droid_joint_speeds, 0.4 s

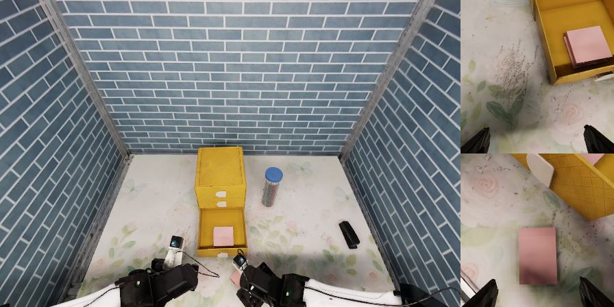R joints 70 71 34 -25 12 21, 128 -57 62, 35 36 -86, 72 -69 1, 80. L joints -67 51 34 -48 -33 -51, 161 166 116, 63 -9 -77, -14 -99 0, 93. Camera -65 0 888, 68 1 -73, 2 -100 0

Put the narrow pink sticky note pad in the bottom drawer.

[-0.03, 0.23, -0.09, 0.37, -0.01, -0.03, 0.15, 0.00, 0.00, 0.00, 0.00, 0.00, 0.00, 0.00]
